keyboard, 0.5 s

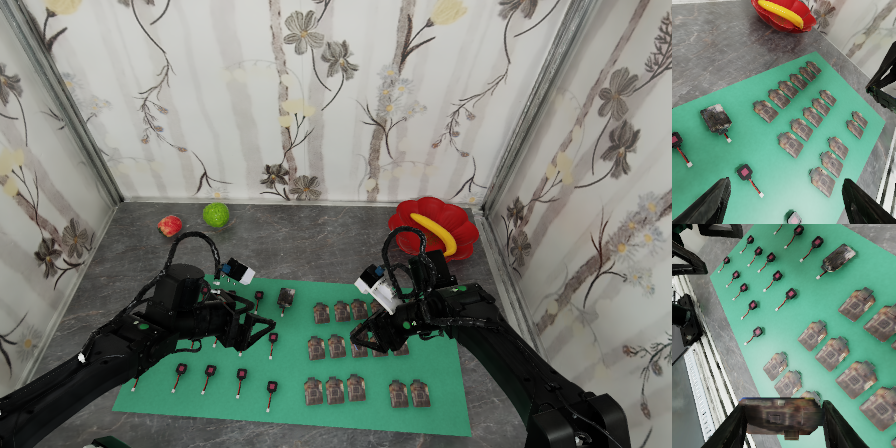R 80 704 348, -72 69 8, 52 46 72, 51. L -130 704 380, 74 55 40, 64 -36 -68, 83. Camera 874, 3 74 67, 100 -4 0

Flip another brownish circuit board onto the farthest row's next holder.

R> a56 r33 s19 k13 e2 j16 x11 L> a2 r31 s41 i13 e9 l7
